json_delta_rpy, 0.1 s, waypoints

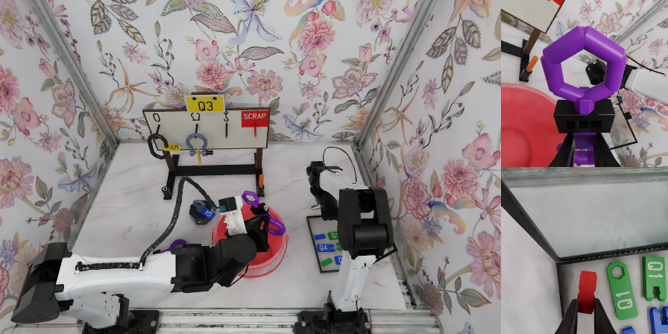R 332 -370 59, -3 -52 -85, -100 5 1, 16. L 197 -89 278, 83 -50 -27, -22 -72 66, 20. Camera -130 -55 880, 64 0 -77, 0 -100 1

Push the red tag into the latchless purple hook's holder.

{"right": {"position": {"x": 0.7, "y": -0.1, "z": -0.6}, "rotation": {"roll": -0.2, "pitch": 0.2, "yaw": 0.1}, "grip": 0.00}, "left": {"position": {"x": 19.5, "y": -3.5, "z": 19.0}, "rotation": {"roll": 3.4, "pitch": -9.4, "yaw": 1.4}, "grip": 0.00}}
